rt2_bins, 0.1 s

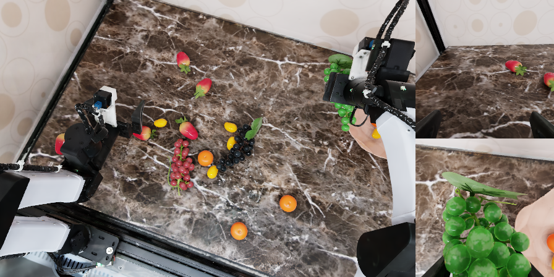R 566 -207 134, 52 7 -85, 14 -99 0, 66. L 363 317 106, 97 7 -23, 6 -100 -7, 94. Camera 156 14 748, 27 9 -96, 33 -94 0

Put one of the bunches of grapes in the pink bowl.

0 124 101 131 131 128 112 93 128 128 128 128 128 128 0
